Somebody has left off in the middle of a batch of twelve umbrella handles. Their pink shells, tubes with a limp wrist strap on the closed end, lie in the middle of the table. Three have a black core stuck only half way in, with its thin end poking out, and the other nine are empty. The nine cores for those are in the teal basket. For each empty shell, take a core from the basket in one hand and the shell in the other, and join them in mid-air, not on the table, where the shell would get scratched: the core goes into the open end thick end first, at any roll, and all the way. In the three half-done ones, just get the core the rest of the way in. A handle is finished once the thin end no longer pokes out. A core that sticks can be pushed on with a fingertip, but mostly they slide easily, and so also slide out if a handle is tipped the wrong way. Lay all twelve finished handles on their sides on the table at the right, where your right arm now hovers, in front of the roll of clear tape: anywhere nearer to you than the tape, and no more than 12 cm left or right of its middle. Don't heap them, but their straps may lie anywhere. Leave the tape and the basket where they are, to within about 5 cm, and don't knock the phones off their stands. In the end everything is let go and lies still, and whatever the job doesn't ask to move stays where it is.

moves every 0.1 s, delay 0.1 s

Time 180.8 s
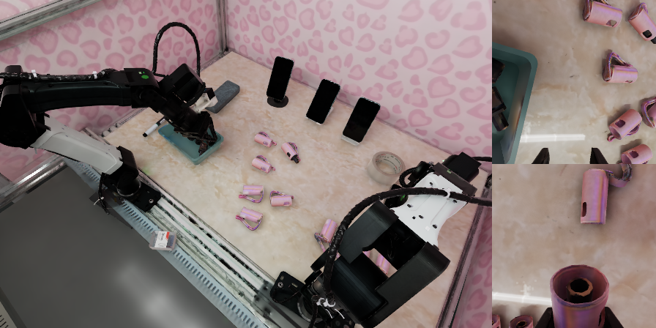C555 R595659324518594528586500448031 L474654381550586510580458456028

R516533482486502510490 L479509499490492510500
R511538483485502510490 L475511499489491511500
R504537487486501509490 L472512498488491512500
R501525492490500506490 L477510496489493510500
R501520493492501505490 L477512495489493510500
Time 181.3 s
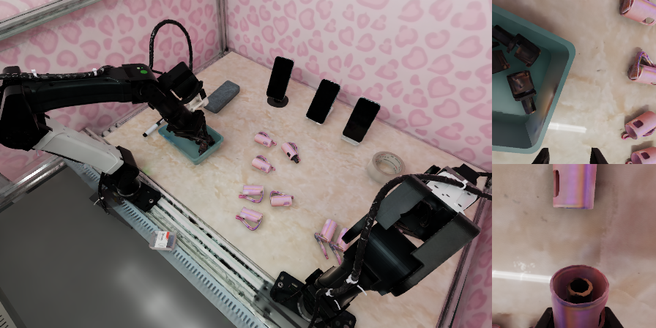C555 R600674319506599511585501448031 L465657383539592508588465469028

R500515495493501504490 L477513494489493510500
R499514496494501504490 L478514495489493510500
R497513496494501504490 L482516494489493509500
R497510496495501504490 L486518493490494508500
R496508496495501504490 L489518492491495507500
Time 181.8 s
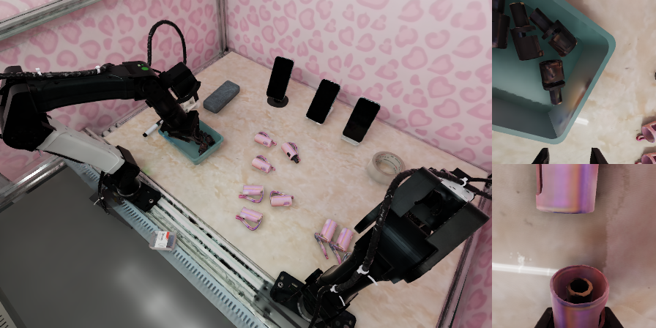C555 R601679319504600507585500448031 L460659384532595504593469478028

R496507496496501504490 L489519492491496507500
R496506496496501504490 L489519492492496507500
R496505496496501504490 L490518493492496506500
R495506495496501504490 L491518493492496506500
R495506495496501504490 L492516494493496505500
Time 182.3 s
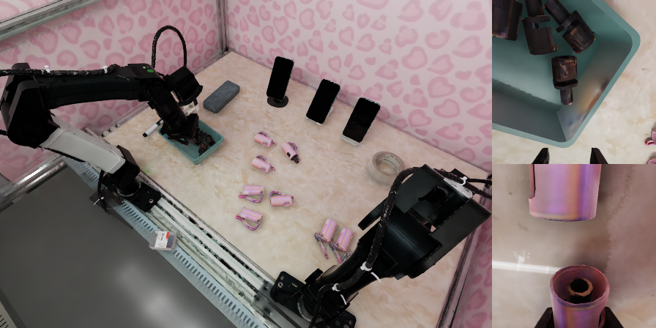C555 R601681319503600505586500448031 L459663383528596501595473483028

R494505495496502504490 L493513493494497504500
R494504495496502504490 L494510493495498503500
R494503495497502504490 L494508494495498503500
R494502495497502504490 L494508494495498503500
R495502495497502504490 L494508493495498503500
R495502495497501504490 L495507494496499503500
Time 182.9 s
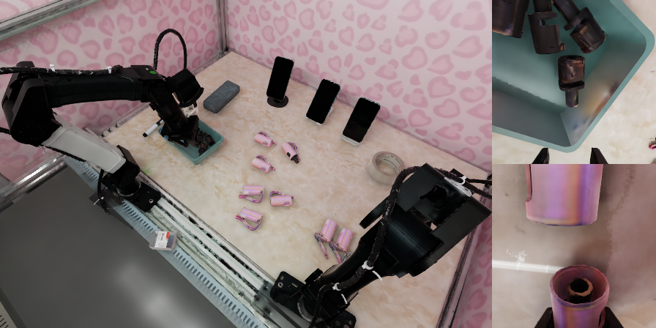C555 R601681320503600504586500448031 L458665383526597499596474485028

R495502495497501503490 L496505495497499502500
R496501496 L497502497
R497500497 L497501497
R498500499 L498500498
hold
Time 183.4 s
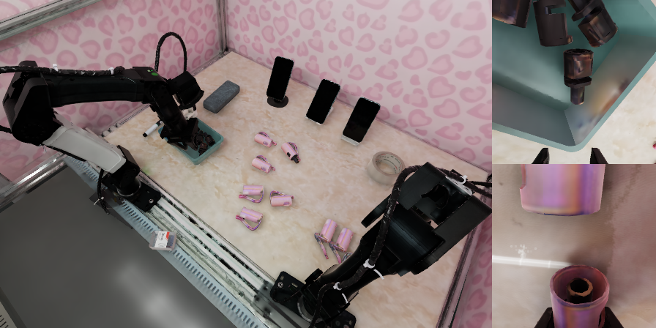C555 R600682318500600502585501447031 L457667382524597497596476487028

hold
hold
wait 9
R501497500501500500514 L505500503500500505500
R500495500501500500509 L509500505500500509500
R500480500501499500508 L511499507501500512500
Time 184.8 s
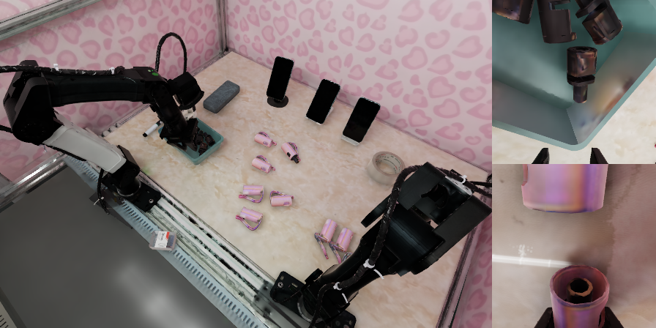C555 R600682318500600501585501447036 L457667381521598495597478488028

R499465500500497500500 L512497510503500512500
R498461500500497500500 L507496509504500511500
R485459502500490499500 L507497509504500512500
R471463503500483500500 L507497509504500513500
R469471502499483501500 L506498509504500511500
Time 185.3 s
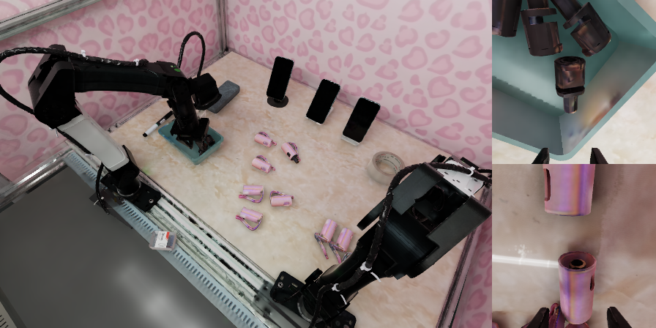C555 R600672321502600502587500450040 L462667383508600496599491486028

R466480504499480501500 L503498507503500508500
R463488506499478501500 L498498505503499505500
R458493509499474501500 L498497503502500503500
R455497507499473501500 L500497503502500502500
R458500505499473501500 L501497503
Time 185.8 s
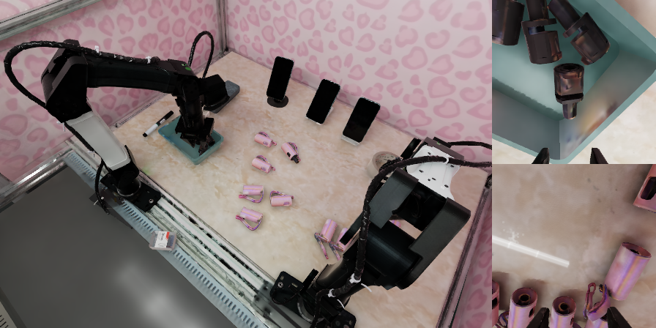C555 R586665326501600502597499476040 L463667385501600497599498486028

R460501504499474501500 L501498502
R462501505499474501500
R463501505499473501500
R465501504499473500500
R465501503499473500500
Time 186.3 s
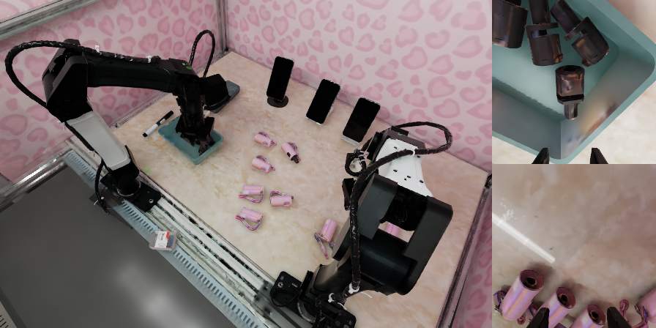C555 R571666332500600501599500511040 L463667385500600499599500486028

R466500503500473500500
R467500503500473500500
R468500503500473500500
R468501503499473500500
R468501504499473500500
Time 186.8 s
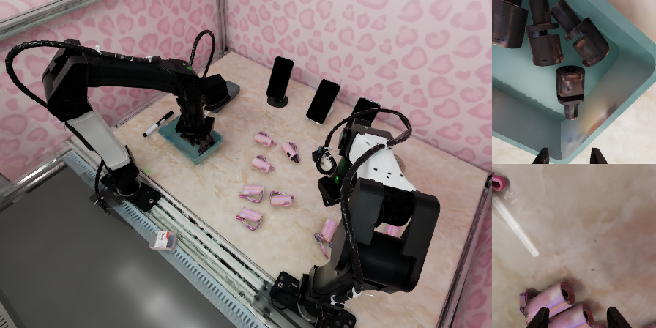C555 R557666336500600501590499544040 L463667385500600499599500486028

R469502504499473500500
R469502506499473500500
R470502507499473500500
R469502510499473500500
R469501512500473500500
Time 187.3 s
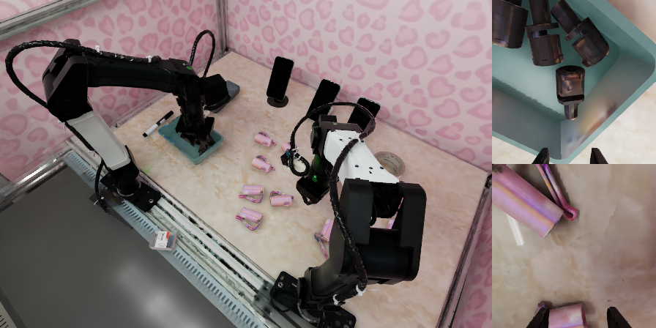C555 R542667340500600500567500574040 L463667385500600499599500486028

R468500513500473500500
R468500513500473500500
R466501513500473500500
R465501513500472500500
R464501513500473500500
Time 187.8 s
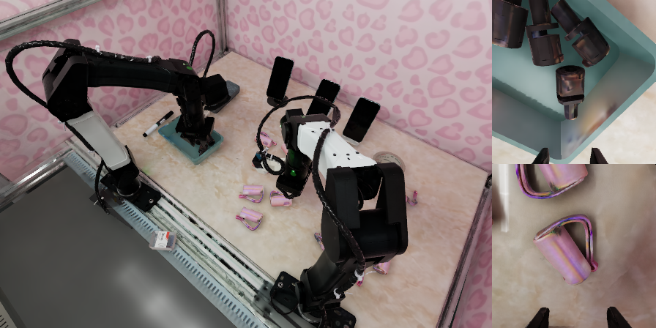C555 R529667345500600499541500591040 L463667385500600499599500486028

R466501513500476501500
R474501510500480501500
R479501507499484500500
R482501506499487500500
R483501505499489500500
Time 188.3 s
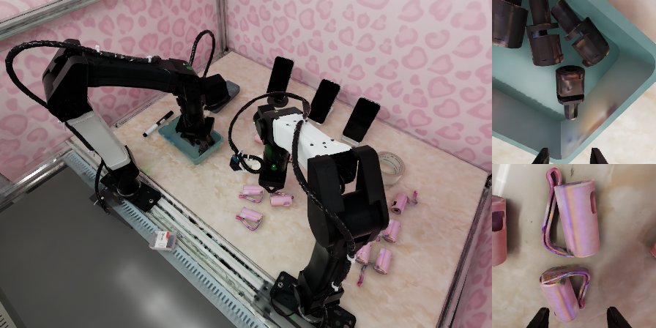C555 R516667351500600500514500599040 L463667385500600499599500486028

R487501502499491500500
R491501500498493500500
R492500500498493500500
R492501500498494500500
R492501499498494500500
